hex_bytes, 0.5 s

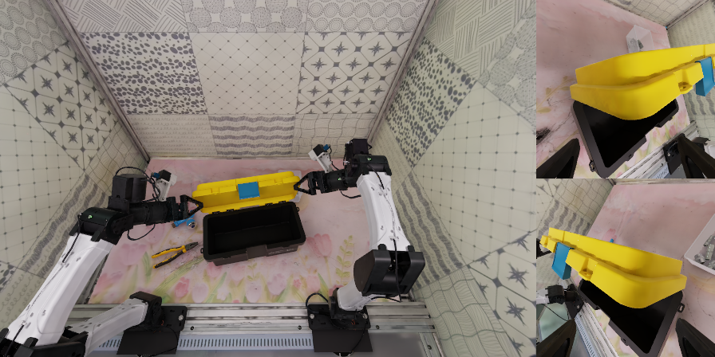R 120 578 444, -76 59 26, 63 58 52, 91. L -242 594 370, 59 63 51, 79 -58 -20, 90. Camera 884, 0 77 63, 100 0 0

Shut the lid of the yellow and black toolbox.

80C7FC7FE80A8077FB0248048068027ED80D80603B
